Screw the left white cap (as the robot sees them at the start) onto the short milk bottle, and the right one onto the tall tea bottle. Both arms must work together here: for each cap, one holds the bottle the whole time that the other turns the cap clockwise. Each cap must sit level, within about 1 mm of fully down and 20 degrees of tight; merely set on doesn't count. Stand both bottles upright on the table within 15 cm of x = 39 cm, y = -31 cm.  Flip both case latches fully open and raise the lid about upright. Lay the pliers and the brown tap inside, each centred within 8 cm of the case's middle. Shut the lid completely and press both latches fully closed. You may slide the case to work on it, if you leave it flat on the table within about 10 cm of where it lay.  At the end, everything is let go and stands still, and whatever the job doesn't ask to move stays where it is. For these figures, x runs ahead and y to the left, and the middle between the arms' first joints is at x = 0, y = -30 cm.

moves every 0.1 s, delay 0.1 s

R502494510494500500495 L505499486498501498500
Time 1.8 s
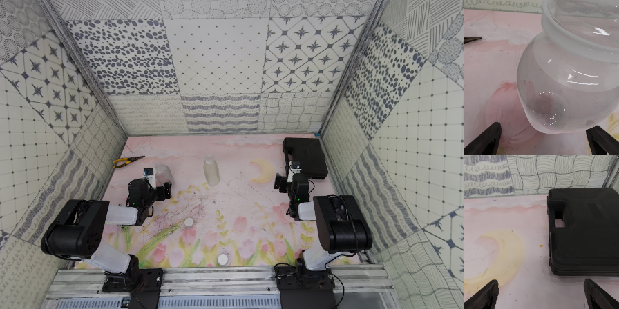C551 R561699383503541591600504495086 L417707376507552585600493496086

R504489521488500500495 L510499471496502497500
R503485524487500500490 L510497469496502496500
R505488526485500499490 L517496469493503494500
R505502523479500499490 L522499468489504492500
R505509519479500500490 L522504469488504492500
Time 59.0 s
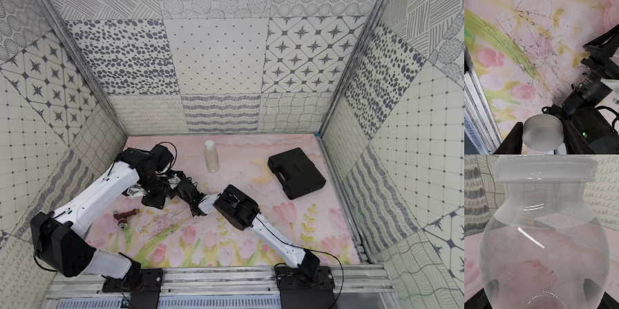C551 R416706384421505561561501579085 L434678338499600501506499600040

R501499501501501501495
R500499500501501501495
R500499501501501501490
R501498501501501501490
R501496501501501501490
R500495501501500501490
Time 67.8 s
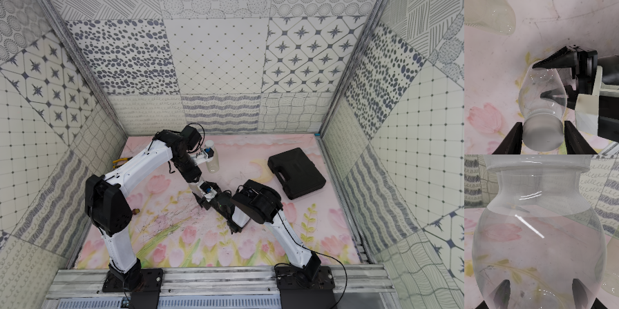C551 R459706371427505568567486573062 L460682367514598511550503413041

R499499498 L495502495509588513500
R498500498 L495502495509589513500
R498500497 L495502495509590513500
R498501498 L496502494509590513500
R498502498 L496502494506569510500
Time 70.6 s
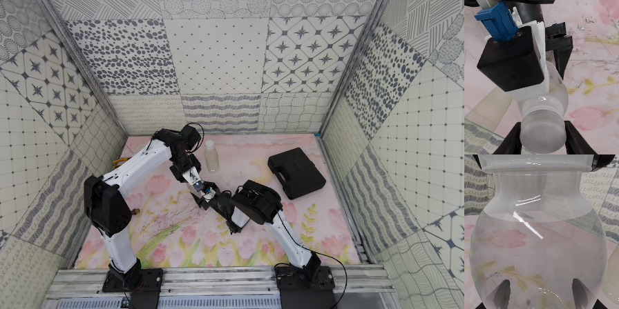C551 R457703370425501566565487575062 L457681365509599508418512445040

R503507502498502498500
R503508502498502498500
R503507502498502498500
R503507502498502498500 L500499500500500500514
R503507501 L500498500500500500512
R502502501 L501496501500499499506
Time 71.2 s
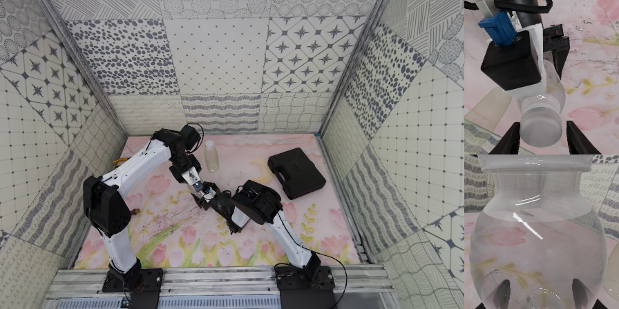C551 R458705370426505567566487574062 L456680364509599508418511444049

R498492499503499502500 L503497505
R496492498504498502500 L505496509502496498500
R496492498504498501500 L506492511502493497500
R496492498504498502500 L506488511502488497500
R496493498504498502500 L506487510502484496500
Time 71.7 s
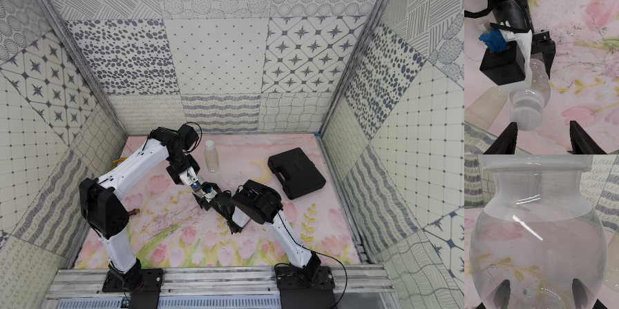C551 R459707371427507568567489573062 L455677362508600506419510441052

R497492499501498504500 L504489510501480496500
R499492500498498507500 L503492510500477496500
R500493501495499509500 L497494514501475496500
R500493502494499510500 L491498519501474495500
R499495500494498510500 L480504525503475495500
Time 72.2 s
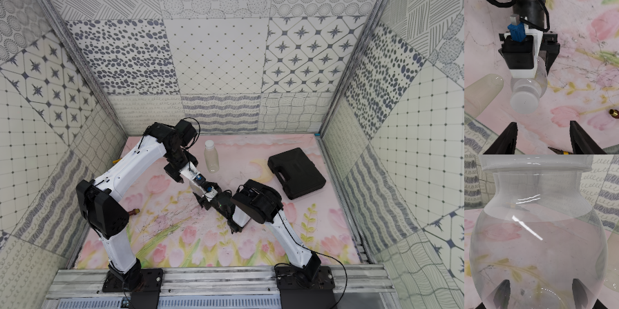C551 R459706372427507569568491573062 L454672361508599506435510425052

R498497499495498509500 L470507532504476495500
R497497498497497508500 L467511534506479496500
R496497497498497506500 L468514537507483496500
R496496497499497505500 L472516537507486496500
R496495497500497505500 L471516539508488496500
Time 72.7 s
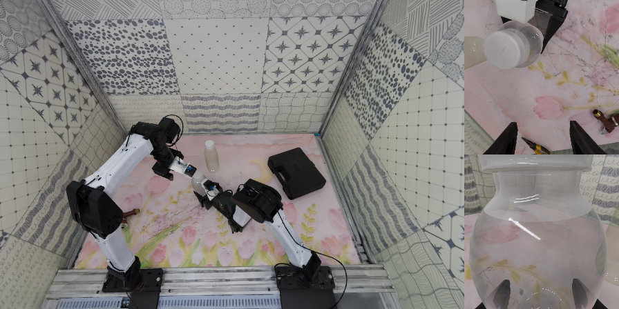C551 R460707372428507569569498572062 L440674367507599509458511410052

R495495497500497504500 L470516540509488496500
R495495497500497504500 L469518540509488497500
R496495498500498503500 L468518541509489497500
R497495499500498503500 L468519541509489497500
R498496500 L467521542509489498500
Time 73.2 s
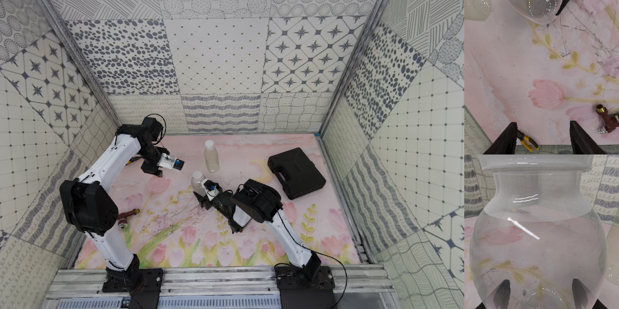C551 R460707372427505568568500574062 L425678375507599514475515404052

R498497500 L466525542508490498500
L466528542507490498500
L465531542506490499500
L464532542505489499500
L464532542506489499500
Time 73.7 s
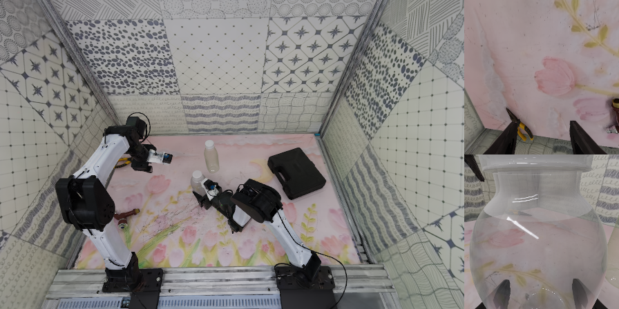C551 R459706372426504567567501574062 L411683383505598521490521403052

L463530542506489499500
L461526544508488499500
L460524545509488500500
L460523546509488500500
L459524546509488500500
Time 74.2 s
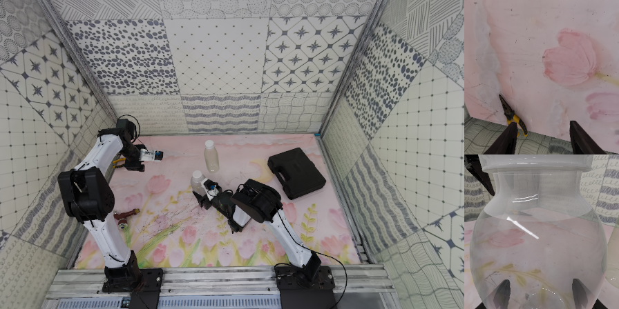C551 R459706372426504567567501574062 L397691390501597523504522403052

L458525545508487500500
L456526543508487500500
L456525542507487501500
L455526542507487501500
L457525540507488501500
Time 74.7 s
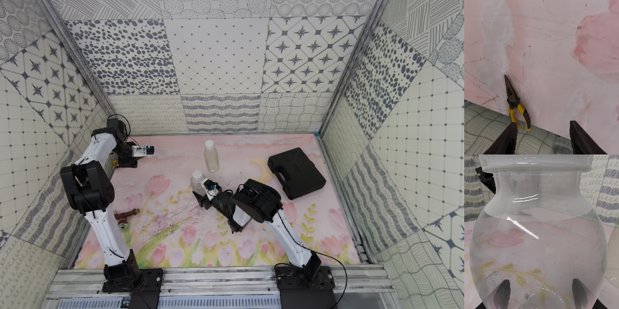C551 R459706372426504567567501574062 L383696400498596526518526405052

L466523532506491502500
L470522528505492502500
L472520527505493502500
L472520528505493502500
L472522523504493502500
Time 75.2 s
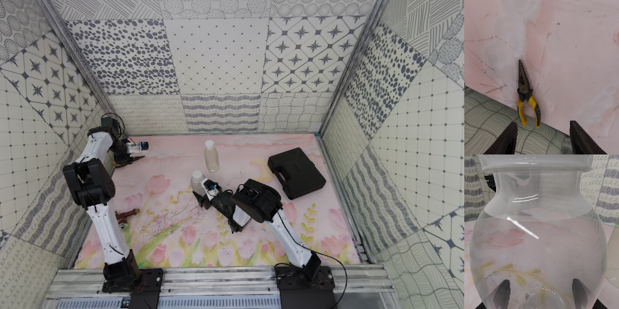C551 R459706372426504567567501574062 L373699408495595530527530408052

L475523519503494501500
L478522517502494501500
L480521517502495501500
L481521517502495502500
L481522516502495502500
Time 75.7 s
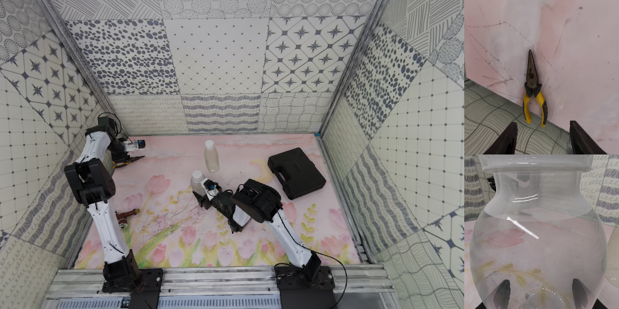C551 R459706372426504567567501574062 L369700411493595531531531410052

L481523515502495502500
L482522514502496501500
L484520513502497501500
L486519513502497501500
L487519512502497501500
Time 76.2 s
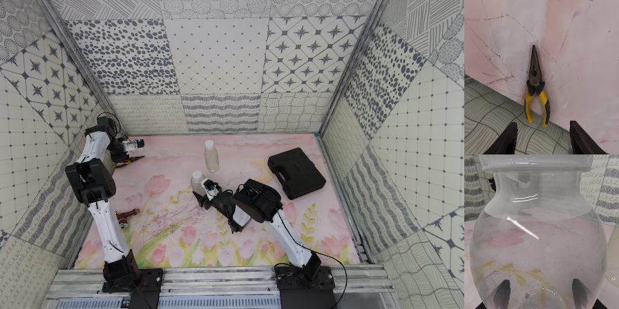C551 R459706372426504567567501574062 L367701412492595530533531411052

L488520512502498501500
L488520512502498501500
L489518511502498501500
L492510510503498502500
L495501508503499502500
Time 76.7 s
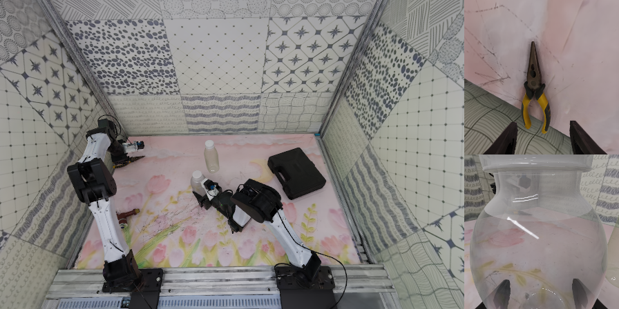C551 R459706372426504567567501574062 L364707413492595529534530411052

L498496506503500501500
L500497503
hold
hold
hold
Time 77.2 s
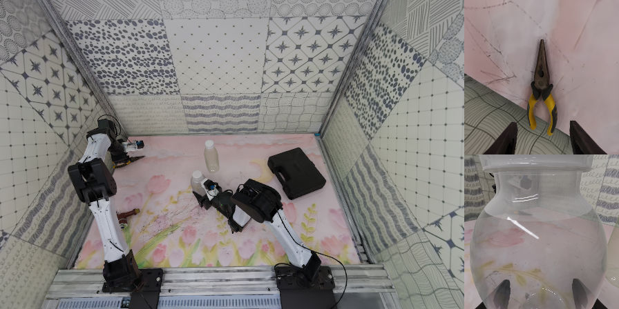C551 R459706372426504567567501574062 L363706415491594532535533412052

R501500500501500500525 L500507505
R501500500500500500525 L499515511
R503499497500500499515 L498523513
R506498495 L499530510
R511496490498500497500 L500530506
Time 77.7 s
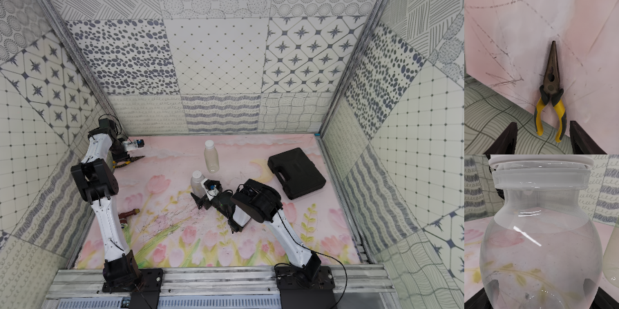C551 R459706372426505567567501574085 L362709419490594534534535413052

R516493486497500496500 L501525506499499499500
R519484483496500495500 L501519505
R519480484496500496500 L501516505
R517484485496500495500 L501515503
R515492487496500495500 L502514501
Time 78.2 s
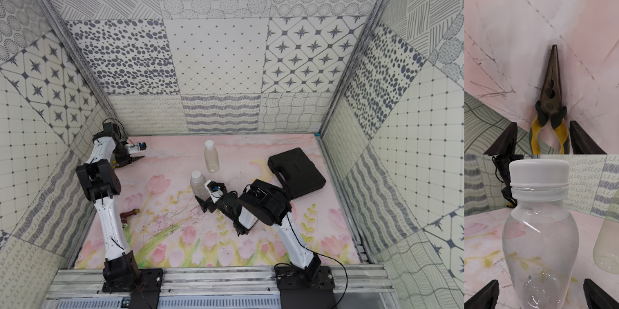C551 R465703366426511566567501574085 L361716421490594533535534413052

R514499488495500494500 L503513499
R512501489495500494500 L503512498
R511499490496500495500 L503512497
R510497491497500496500 L503512497
R510497491497500496500 L503511497
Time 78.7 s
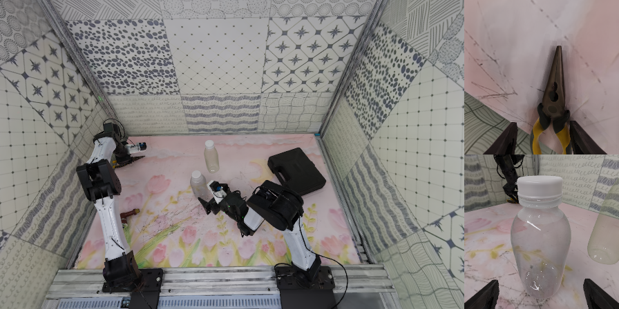C551 R469701363427518566567501574085 L361717421490594534535535413052

R509498491497500496500 L503511497
R508497492497500497500 L503509497
R507499494498500498500 L503506498
R506500496 L503503498
R505501496 L502503498
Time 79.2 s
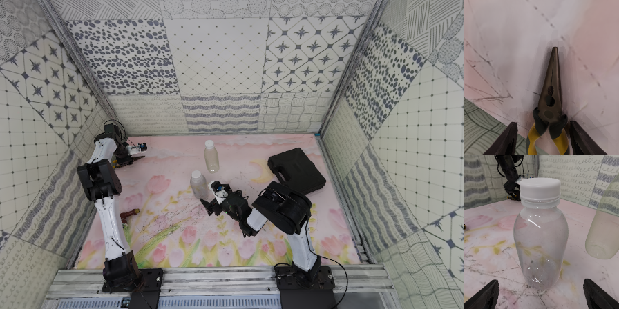C551 R471700361427522565567501574085 L361719421490594533536534413052

R504500496 L502503498
R504499496 L501503498
R503499497 L501503498
R502498497 L501503498
R501497499 L501503498
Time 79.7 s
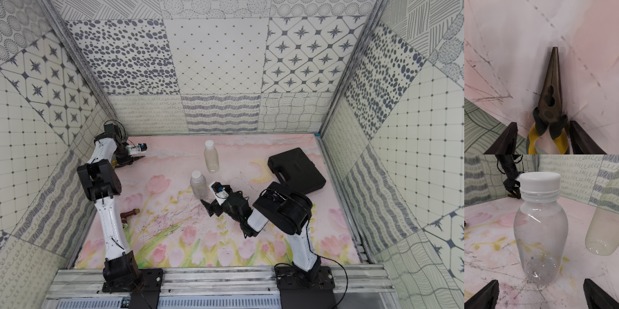C551 R472701360427523565567501574085 L361719421490594533536534413052

L501503498
L501503498
L501503498
L501503498
L501503498
L501503498
R511501507500506494495 L501503498499500500495
R521503514500512488495 L501503498499500500495
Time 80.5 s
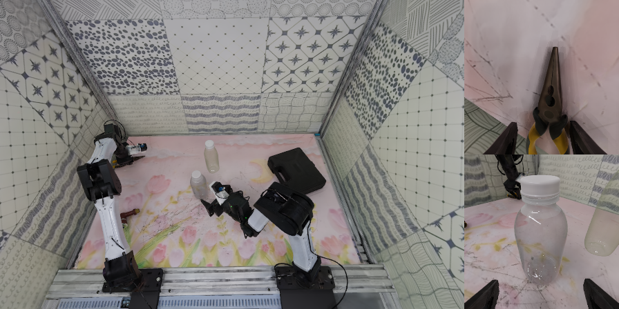C551 R472700360428523565567501574084 L361719421490594533536534413051

R530503520499516483490 L500502498499500500490
R536506524499519480490 L500502499499500500490
R538511526498519477490 L500501499499501500490
R537513526498519476490 L499500501500501500490
R536511526498519475490 L499499501500501500490
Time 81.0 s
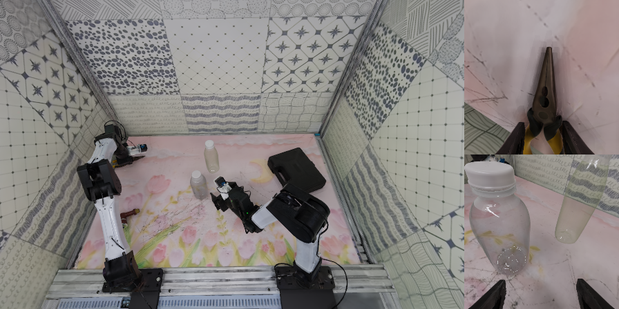C551 R483700367446535576578488561068 L361720420491594532536533413036

R536508525498518475490 L499499502501501500490
R537507525498518475490 L505490495501502500495
R539505524498517475490 L511480488501503500495
R538505522497516475490 L521478477500506500495
R536505521497515476490 L529474470500509500505
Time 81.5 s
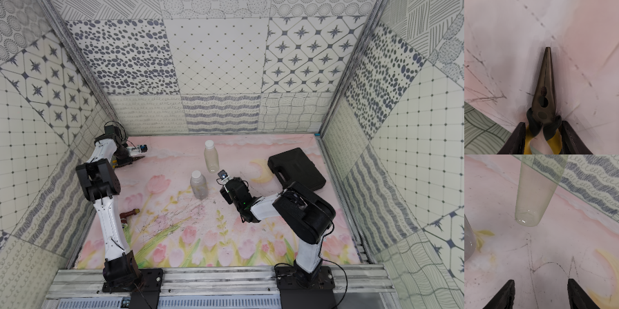C551 R495702376474548584583467545050 L362720419490594532535534413035

R528503516498512480490 L528473475501509500500
R526504514497510481490 L530473479503510500500
R526507513496510481490 L530473480505511500500
R526508515496510480490 L532472478506512500500
R526510515496510480490 L536471477506513500500
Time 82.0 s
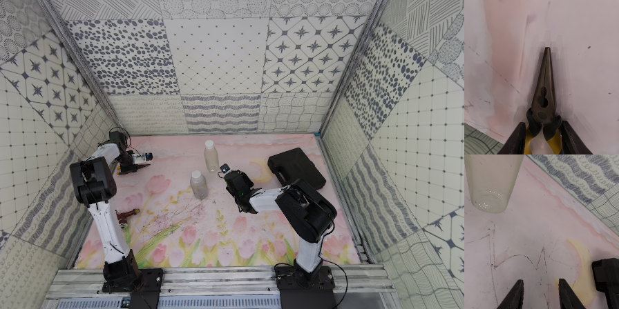C551 R504701382496553585580450534032 L373719406494596528527529408035

R526512514495510479492 L536471479507513500500
R527512513494510479500 L537471480507514500500
R520509510496507484500 L525471491508510500500
R520508509496507484500 L524471491508510500500
R522509510495507483500 L526471489509510500500
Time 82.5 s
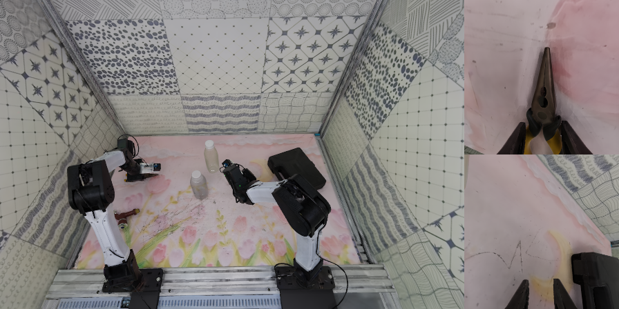C551 R512702387515555582572437529023 L386719394499596526514526404035

R524509513495508481500 L532470481508512500500
R519508510496507485500 L526470489508510500500
R520508509495507484500 L526470491509510499500
R521508510494507483500 L526470490510510500500
R523507513494508481500 L532470483510511499500
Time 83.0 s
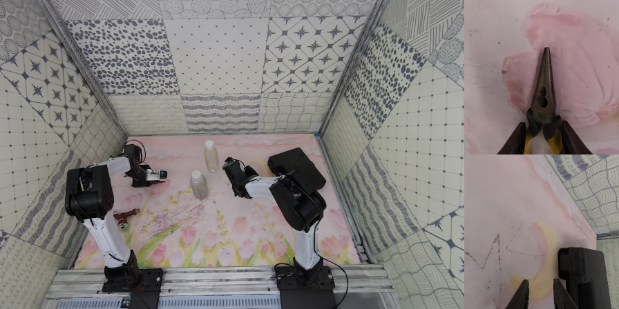C551 R518703391529555579564428527023 L397719384502597526503526403035

R520507509495506484500 L525470492509509499500
R521508507494506483500 L526470495510509499500
R522508508494506482500 L526469495511509499500
R523507512494507481500 L531469486511511499500
R520507509495506484500 L525469494511509499500
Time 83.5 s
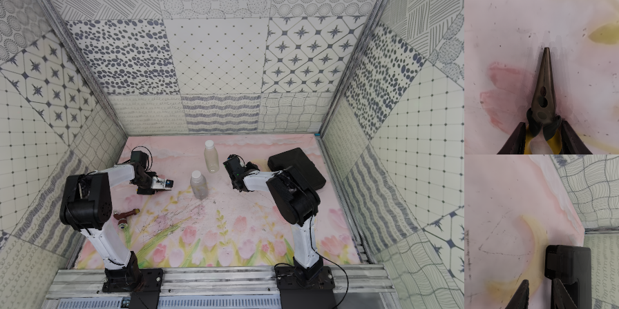C551 R524704396542553574554420526023 L407719374506597524492524403035

R520508507494506484500 L526470496511509499500
R520508507494506484500 L528471495512509499500
R521509510493506483500 L532472488511510498500
R518509506494505485500 L525472495511508498500
R518509505494504486500 L524472497511507498500
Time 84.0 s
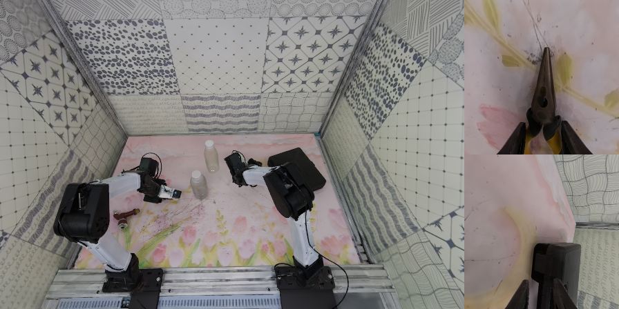C551 R530705400553549569544414527023 L419718364510597523478524405035

R517510504495504487500 L527474494511507498500
R517511507495504487500 L533475487510509498500
R514510506496504489500 L526474494510506498500
R513511504496503490500 L524475496510505497500
R511512503497502492500 L526476493510505497500
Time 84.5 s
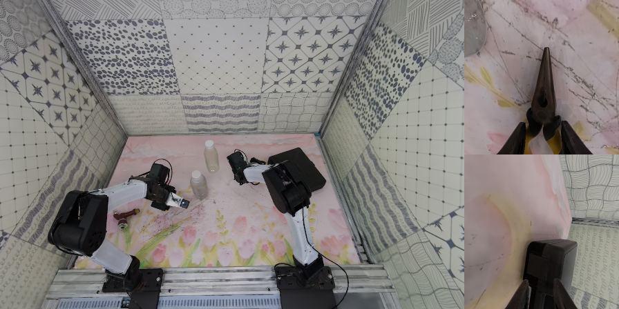C551 R535707402560546565537412529023 L430717357513597522466525409035

R511515504497502493500 L532477486509507497500
R509514504498502494500 L527477494509506497500
R507512502498502495500 L525477496509505497500
R504509501499501495500 L527478493509505497500
R503507501499501495500 L534479487509507496500
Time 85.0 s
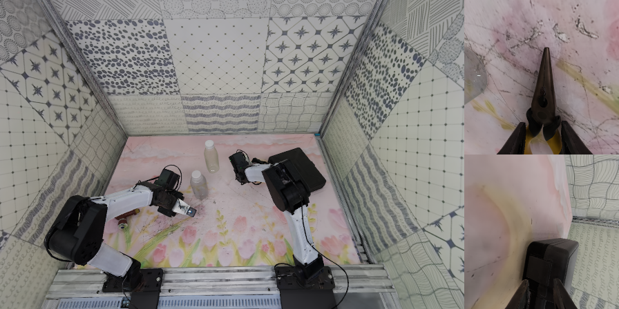C551 R538709403562546564534411530023 L440716349515597521456526414035

R503508500499501495500 L527478492508505496500
R504508499498501495500 L526478495508504495500
R503508499498501496500 L529479494508504495500
R502504500 L537479488508507495500
L530479493508505495500
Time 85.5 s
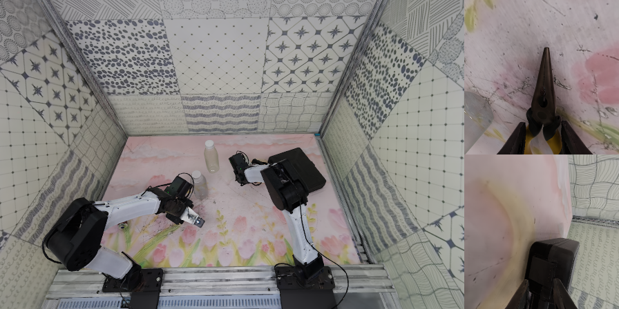C551 R538711403563544563531410531023 L452716341517597519445526420035

R500498501 L529479495508504494500
R499498501 L532479495507504494500
L540479491507507494500
L534479496507505493500
L535480499507505493500
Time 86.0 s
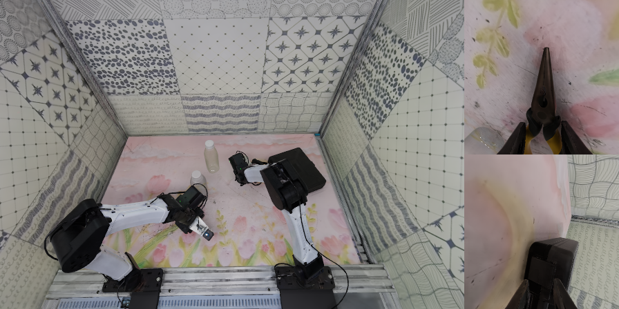C551 R539711403564543563531410531023 L463716332519597517435525429035

L539479499507505493500
L548479496507508492500
L552481494506509491500
L548482497506507491500
L543483500506505491500
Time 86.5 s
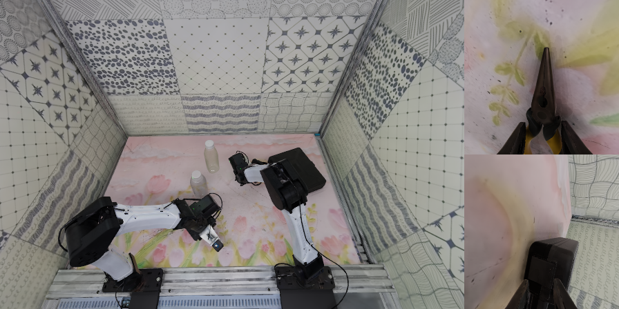C551 R539711403564544563530410531023 L474717325520597514426525438035

L538483503506504491500
L534483505506503490500
L531483507506502490500
L528484506505502491500
L523484506505501492500
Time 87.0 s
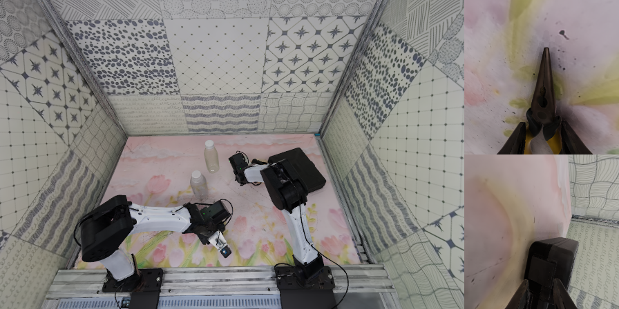C551 R539711403564544563530410531023 L483719322523596513422526444035

L519487506504500493500
L515490506503500493500
L514493506503500493500
L512496505503500494500
L509497504502500495500
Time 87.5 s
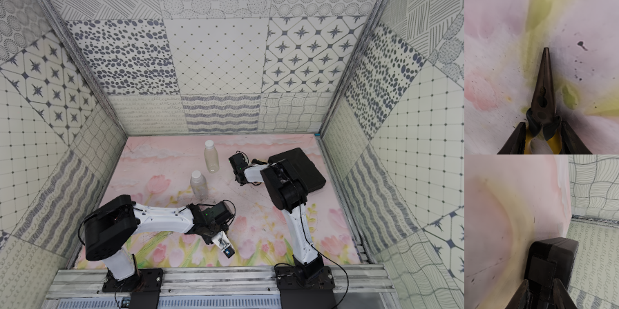C551 R539711403564544563530410531023 L487719323526595516422530445035

L506497502501500496500
L500500500500500500500
L500500500
hold
hold
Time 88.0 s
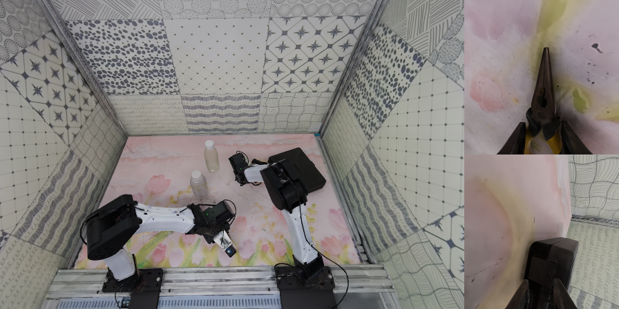C551 R539711403564544563531410531023 L488720324528595517423532446035

L497500498
L497500498
R504500502 L498499499500500500515
R509500503 L498498499500500500515
R512500504 L497495498500500500510
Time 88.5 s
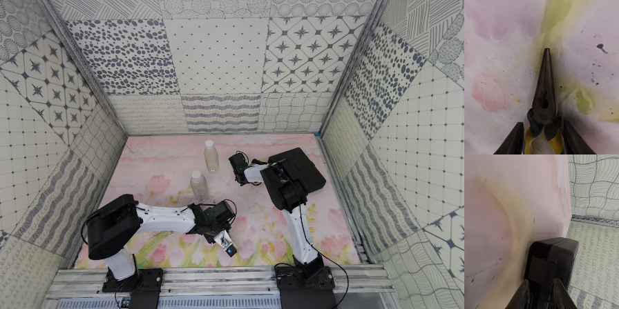C551 R539711403564543563531410531023 L489719325529594517423533446043

R514500505 L494493496
R511502503 L490487497498499502500
R507502502 L486482498498497502500
R504507501 L477476501498493502500
R505512501 L472470505499490500500
